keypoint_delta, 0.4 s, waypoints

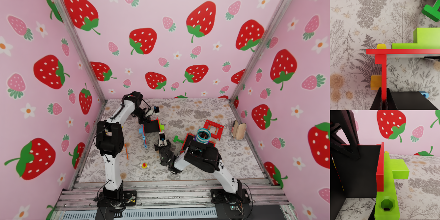R -20 776 470, -19 2 98, 98 0 19, 5. L -92 731 547, 48 88 8, 18 -1 -98, 5. Camera 863, 1 74 67, 100 -1 0

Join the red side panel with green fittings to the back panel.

R500504500505499501495499499 L500500499499500507501500497
